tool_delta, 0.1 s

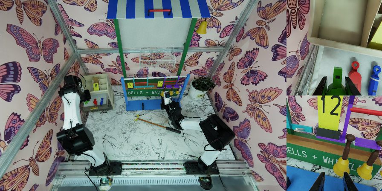R 153 707 559, -22 10 97, 96 -13 23, 26. L -400 644 498, -16 86 48, 94 -2 35, 25. Camera 903, -1 78 63, 100 1 0

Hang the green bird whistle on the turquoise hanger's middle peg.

R548482460521533480501 L470547479482481490495
